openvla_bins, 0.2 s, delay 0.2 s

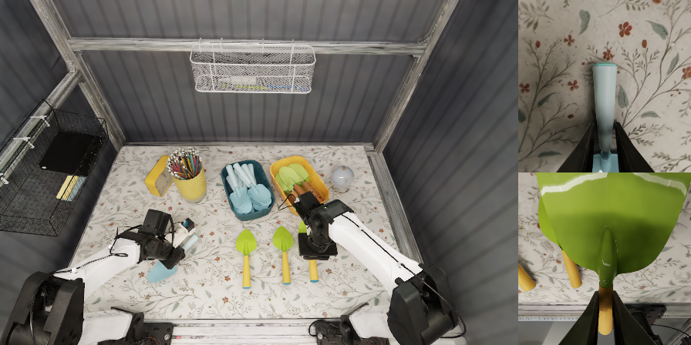R 161 251 811, -1 62 78, 100 1 0, 19. L -268 272 900, 22 38 90, 77 50 -40, 29. Camera 893, 0 -62 -79

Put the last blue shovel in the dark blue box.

128 128 128 128 128 128 0 128 129 128 127 128 127 0
